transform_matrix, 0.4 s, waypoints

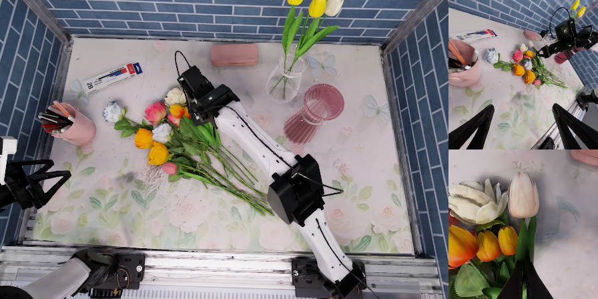R 460 55 43, 35 15 -93, 38 -92 0, 4. L 236 380 196, 59 -59 -54, -35 -80 49, 92. Camera 146 -9 747, 26 0 -96, 3 -100 1
right matrix: 0.856 0.380 0.349 0.460 0.350 -0.925 0.148 0.055 0.380 -0.005 -0.925 0.043; gripper: 0.004
left matrix: 0.727 -0.349 0.592 0.236 0.101 -0.798 -0.595 0.380 0.679 0.492 -0.544 0.196; gripper: 0.092

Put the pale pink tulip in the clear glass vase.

right matrix: 0.692 0.312 0.651 0.508 0.258 -0.949 0.181 0.060 0.675 0.043 -0.737 0.155; gripper: 0.000
